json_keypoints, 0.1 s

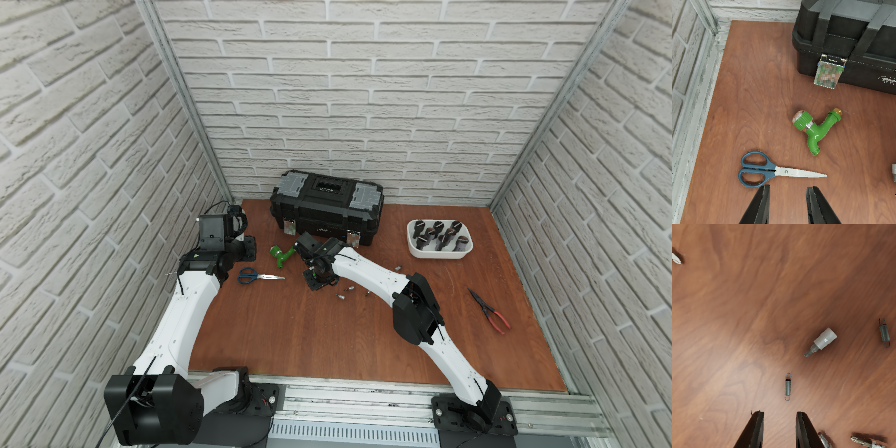R 332 126 62, 20 17 -97, 59 -81 -2, 23. L 350 333 234, 71 6 -70, 7 -100 -1, 21. Camera -93 37 870, 64 5 -77, 6 -100 -1
{"right": {"points": [308.1, 105.1, 177.7, 318.8, 143.3, 62.4, 344.4, 108.3, 61.3]}, "left": {"points": [263.8, 325.8, 317.5, 351.0, 312.5, 233.6, 348.0, 353.1, 233.9]}}

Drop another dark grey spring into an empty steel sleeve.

{"right": {"points": [311.0, 106.5, 144.8, 319.8, 140.7, 28.1, 345.6, 105.3, 27.9]}, "left": {"points": [263.9, 325.8, 317.4, 351.1, 312.2, 233.6, 348.1, 353.4, 233.9]}}
